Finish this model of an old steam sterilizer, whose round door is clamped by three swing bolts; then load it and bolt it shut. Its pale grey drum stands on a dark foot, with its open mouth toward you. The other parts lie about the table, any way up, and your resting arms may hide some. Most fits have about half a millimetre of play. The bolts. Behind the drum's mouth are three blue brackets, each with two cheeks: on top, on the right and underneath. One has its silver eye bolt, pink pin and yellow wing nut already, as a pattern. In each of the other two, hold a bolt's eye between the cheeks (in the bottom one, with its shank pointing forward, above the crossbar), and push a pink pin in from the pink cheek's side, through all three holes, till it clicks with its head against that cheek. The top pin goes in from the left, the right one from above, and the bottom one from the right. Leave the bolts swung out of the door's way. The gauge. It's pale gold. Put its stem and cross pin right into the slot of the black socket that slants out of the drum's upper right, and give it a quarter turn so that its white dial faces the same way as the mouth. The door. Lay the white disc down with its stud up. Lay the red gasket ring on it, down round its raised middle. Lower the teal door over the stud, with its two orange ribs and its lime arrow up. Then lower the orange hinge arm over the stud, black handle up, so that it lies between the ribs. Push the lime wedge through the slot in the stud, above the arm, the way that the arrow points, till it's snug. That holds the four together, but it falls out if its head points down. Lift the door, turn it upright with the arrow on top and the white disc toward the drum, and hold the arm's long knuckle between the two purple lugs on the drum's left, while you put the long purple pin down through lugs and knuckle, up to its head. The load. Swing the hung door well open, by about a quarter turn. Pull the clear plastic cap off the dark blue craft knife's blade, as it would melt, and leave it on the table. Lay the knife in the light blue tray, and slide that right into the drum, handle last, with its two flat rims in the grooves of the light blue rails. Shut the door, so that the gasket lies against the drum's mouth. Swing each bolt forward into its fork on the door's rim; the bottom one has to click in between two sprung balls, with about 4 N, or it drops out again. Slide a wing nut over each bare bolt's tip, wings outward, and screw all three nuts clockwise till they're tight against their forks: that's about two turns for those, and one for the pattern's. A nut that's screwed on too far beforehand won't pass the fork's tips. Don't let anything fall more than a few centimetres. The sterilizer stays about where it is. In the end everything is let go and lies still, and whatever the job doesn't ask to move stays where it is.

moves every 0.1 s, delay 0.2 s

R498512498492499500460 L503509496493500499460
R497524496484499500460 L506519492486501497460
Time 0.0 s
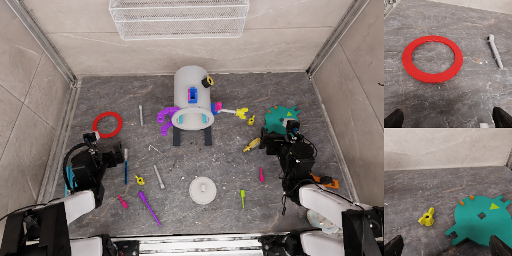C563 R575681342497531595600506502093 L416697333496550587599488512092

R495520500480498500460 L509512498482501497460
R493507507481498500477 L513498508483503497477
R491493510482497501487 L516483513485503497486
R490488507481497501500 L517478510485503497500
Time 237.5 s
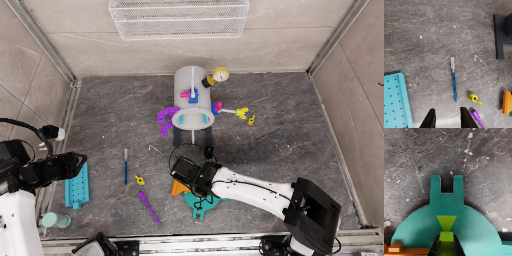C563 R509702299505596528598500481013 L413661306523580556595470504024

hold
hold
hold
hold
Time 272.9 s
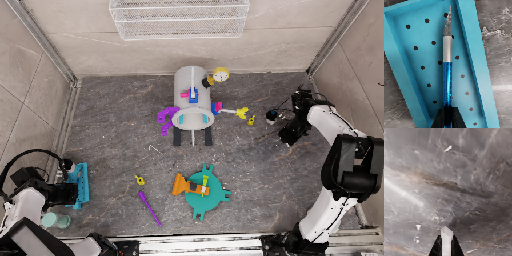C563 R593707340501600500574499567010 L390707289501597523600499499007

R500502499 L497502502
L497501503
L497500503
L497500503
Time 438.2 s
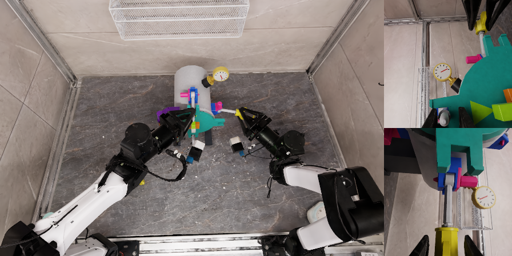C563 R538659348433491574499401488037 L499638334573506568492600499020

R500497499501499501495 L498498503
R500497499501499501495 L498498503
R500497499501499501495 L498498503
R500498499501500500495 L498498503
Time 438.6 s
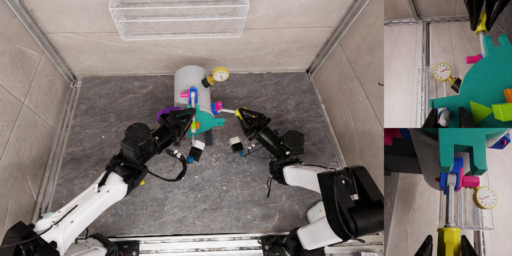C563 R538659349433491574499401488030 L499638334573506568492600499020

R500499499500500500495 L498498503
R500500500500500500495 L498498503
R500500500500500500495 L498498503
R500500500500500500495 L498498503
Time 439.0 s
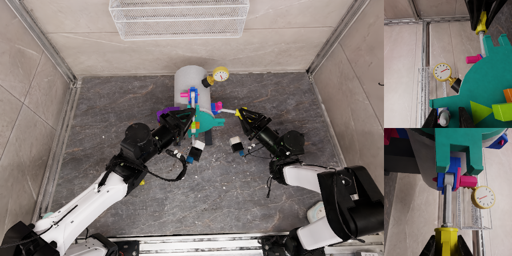C563 R538659349434491574500401487023 L499638334573506568492600499020

R500500500500500500495 L498498503
R500500500500500500495 L498498503
R506502501499507500509 L498498503
R511505503497515500500 L498498503
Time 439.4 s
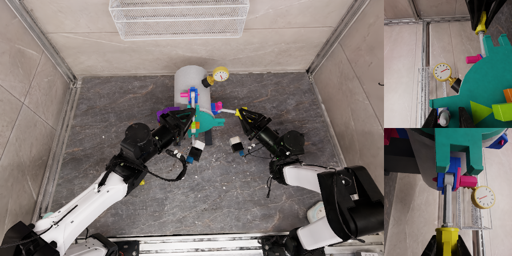C563 R538659349434491574500401487021 L499638334573506568492600499020

R509507495496520498500 L498498503
R507510486495524496500 L498498503
R503509480494525494500 L498498503
R500507478495525493500 L498498503
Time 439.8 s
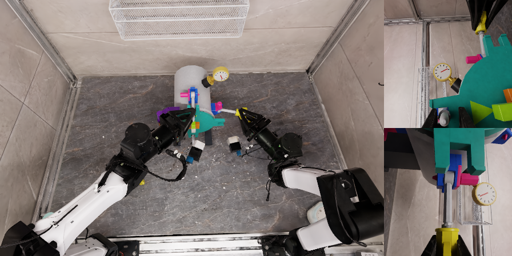C563 R538659348440491580499401488021 L499638334573506568492600499020

R496506480495522493500 L498498503
R494505481496518493500 L498498503
R496506486496513494500 L498498503
R494505488497508495500 L498498503
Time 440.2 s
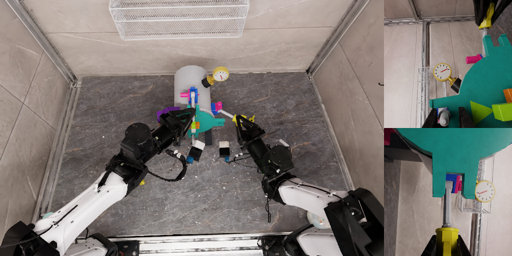C563 R536658341458496591494400492021 L499638334573506568492600499020

R493504489498505495500 L498498503
R492504489498503496500 L498498503
R492502490499502496500 L498498503
R493500491499501496500 L498498503
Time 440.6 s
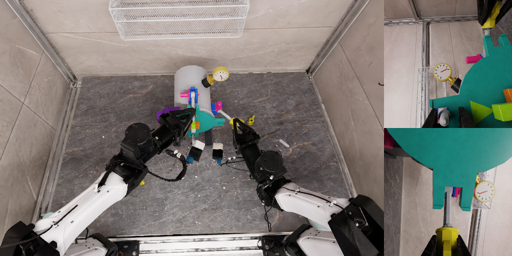C563 R533659338466498594491401495021 L499638334573506568492600499020

R492500492499500496500 L498498503
R491499492500499497500 L498498503
R491499493500499497500 L498498503
R493499495500499497500 L498498503
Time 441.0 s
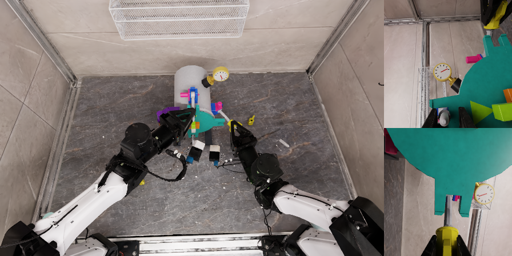C563 R531659336468499595490401496021 L499638334573506568492600499020

R495498496 L498498503
R495498496500499497500 L498498503
R495498496500499497500 L498498503
R496498496500498497500 L498498503
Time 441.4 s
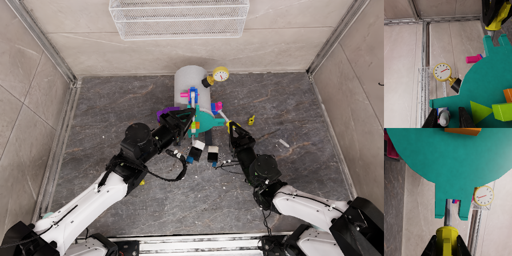C563 R530659336468499595490401496021 L499638334573506568492600499020

R496498496500498497500 L498498503
R496499497 L498498503
R496499497 L498498503
R497499498 L498498503
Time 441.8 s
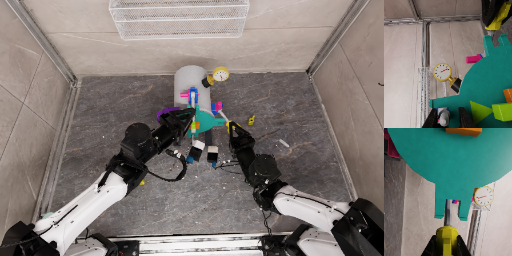C563 R530659335468500595488401496021 L499638334573506568492600499020

R498499499 L498498503
L498498503
L498498503
L498498503
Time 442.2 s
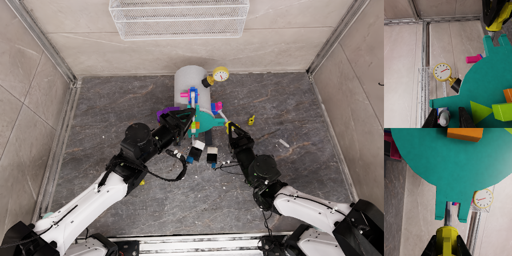C563 R529659335468501595487401496021 L499638334573506568492600499020

L498498503
L498498503
R501499500500502501500 L498498503
R503499501500504500500 L498498503
R502499500500506501500 L498498503
R502499500500508501500 L498498503
R501498499499510501500 L498498503
R501498500499511501500 L498498503
R503499501499514501500 L498498503
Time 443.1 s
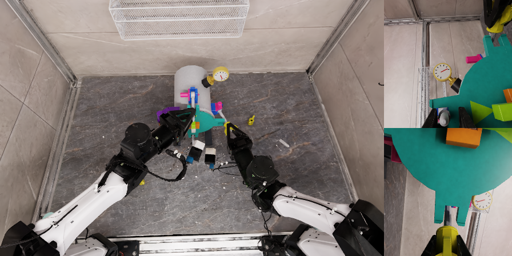C563 R528658334469501595487401497021 L499638334573506568492600499020

R503500501500515502500 L498498503
R502500500500517502500 L498498503
R501501500500517502500 L498498503
R500501500500518503500 L498498503
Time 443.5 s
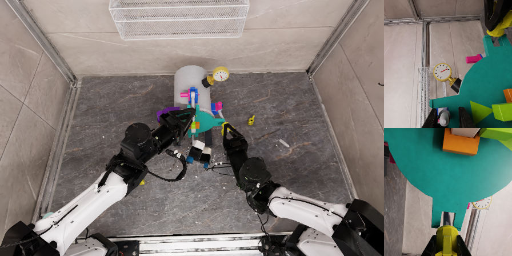C563 R526658333477502597485401499021 L499638334573506568492600499020

R499501500500518503500 L498498503
R499501501501515503500 L498498503
R499501501501512503500 L498498503
R499502501501510503500 L498498503
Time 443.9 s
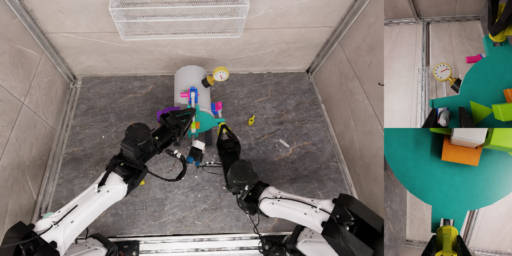C563 R523658332489502599485401501021 L499638334573506568492600499020

R499501501501508503500 L498498503
R498501501501507503500 L498498503
R497501501501506503500 L498498503
R497501501501505503500 L498498503
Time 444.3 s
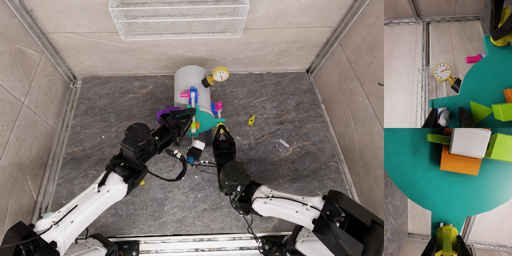C563 R522658332496502600485401501021 L499638334573506568492600499020

R498501501501504503500 L498498503
R499501501501503503500 L498498503
R500501501501502503500 L498498503
R500501501501502503500 L498498503
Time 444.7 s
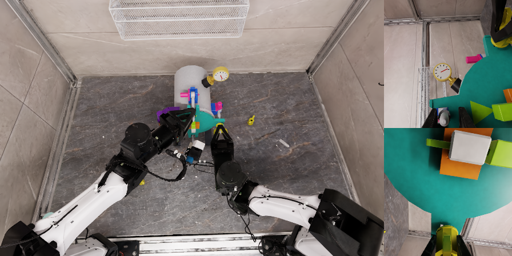C563 R521658332499502600485401502021 L499638334573506568492600499020

R500501501501502503500 L498498503
R500501501501502502500 L498498503
L498498503
L498498503
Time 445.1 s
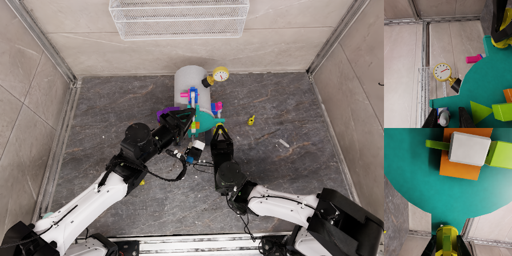C563 R521658332499501600486401501021 L499638334573506568492600499020

L498498503
L498498503
L498498503
L498498503
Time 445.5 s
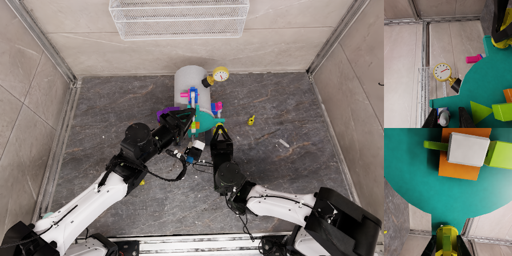C563 R521658332500501600487401501021 L499638334573506568492600499020

L498498503
L498498503
R500500501499500500490 L495502498499498500518
L493506493498499501518
L487504487497499500511
L482500481498499499500
L479499477495499498500
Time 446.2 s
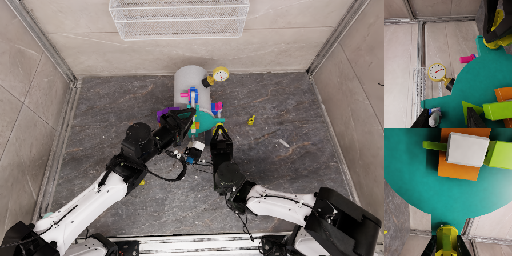C563 R521658332501501600487401501021 L498640334573510568490599496037

L481500475493499498500
L487509472488502499500
L489523471483503500500
L486532467477503501500
